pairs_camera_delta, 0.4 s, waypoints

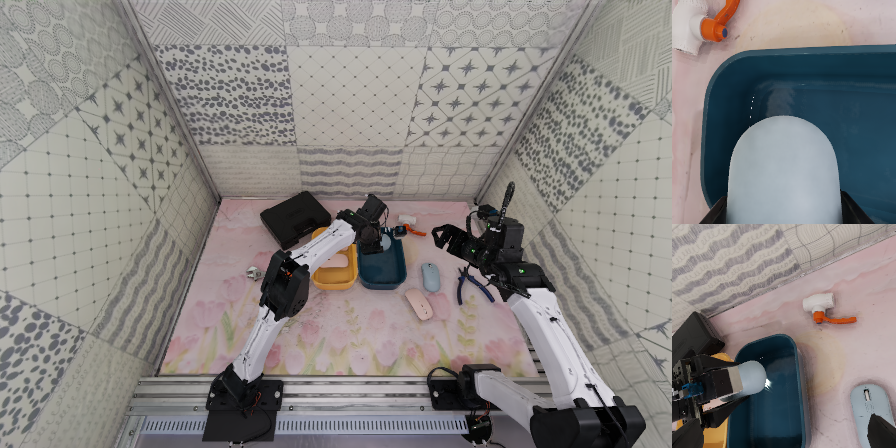R 315 38 760, -23 -28 93, 87 37 32, 93. L 140 60 938, 41 26 88, 7 95 -31, 59. Camera 883, 1 -63 -78

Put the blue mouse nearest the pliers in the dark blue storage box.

R: position x=+0 y=+0 z=+0 | L: position x=+16 y=-15 z=+10 rotation rx=+2.0 ry=+3.3 rz=+4.3 grip=-5
